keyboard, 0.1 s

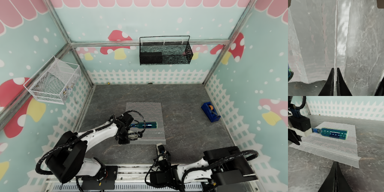R 84 747 185, -26 34 90, 96 -2 28, 0. L -112 776 245, 16 99 -1, 0 -1 -100, 4. Camera 796, 0 77 63, 100 0 0

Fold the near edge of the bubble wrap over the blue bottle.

L> x4
